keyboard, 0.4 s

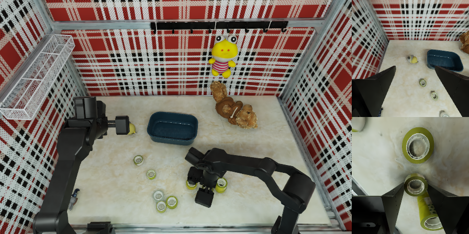R 127 859 325, 2 100 -2, 37 2 93, 45. L -254 591 471, -1 66 75, 100 0 2, 86. Camera 877, -1 77 64, 100 1 0

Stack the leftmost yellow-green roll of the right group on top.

R> r46 w1 e3 x6
